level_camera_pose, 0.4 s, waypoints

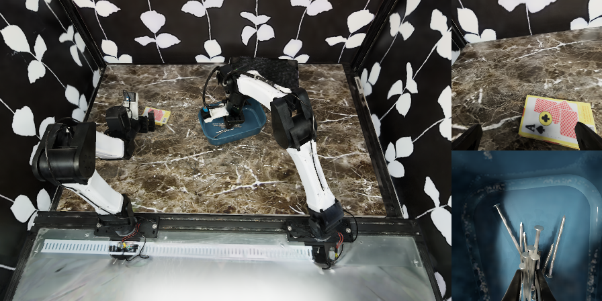R -7 810 578, -21 98 -4, -21 0 98, 11. L -342 761 606, -1 40 92, 99 12 -4, 95. Camera 842, -2 87 50, 100 2 0
R498702395479598496479500598011 L415690402499540592599512496095

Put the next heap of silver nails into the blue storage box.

R499702394480598495479501598000
